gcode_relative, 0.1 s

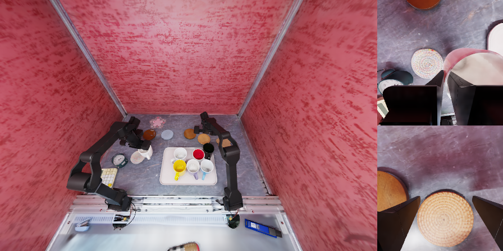R 493 -206 27, 31 -3 -95, -12 -99 -1, 86. L 303 264 124, 6 -2 -100, -20 -98 1, 3. Camera -52 -60 795, 64 -1 -77, 0 -100 1

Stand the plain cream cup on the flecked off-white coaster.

T2 G91 G1 X-1.6 Y22.8 Z-2.3 A-0.1 B0.0 C5.0 S0.0
